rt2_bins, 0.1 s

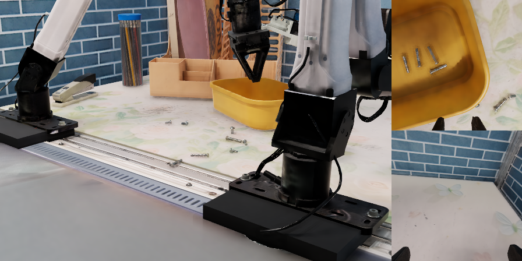R 367 -331 123, 98 -11 -19, -8 -99 15, 94. L 287 -41 115, 12 -12 -98, -71 -70 0, 24. Camera -539 -562 296, 74 60 -30, 63 -78 0

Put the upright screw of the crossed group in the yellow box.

0 128 128 128 128 128 128 0 118 125 127 130 130 124 187
